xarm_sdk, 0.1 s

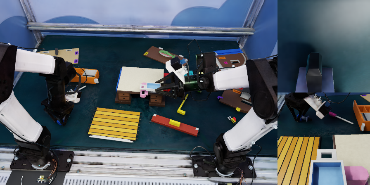R 240 -90 134, 4 97 -25, 100 -5 -2, 33. L 155 291 17, -23 11 -97, -44 -90 0, 37. Camera -296 -34 686, 67 3 -74, 4 -100 0
right.set_servo_cartesian([240.5, -89.7, 134.2, -175.2, -75.6, 82.5])
right.set_gripper_position(293)
left.set_servo_cartesian([155.0, 290.6, 16.9, 179.8, 14.6, -25.9])
left.set_gripper_position(325)

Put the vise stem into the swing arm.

right.set_servo_cartesian([240.4, -89.7, 134.3, -175.3, -75.6, 82.6])
right.set_gripper_position(0)
left.set_servo_cartesian([155.1, 290.6, 16.9, 179.8, 14.5, -25.9])
left.set_gripper_position(277)
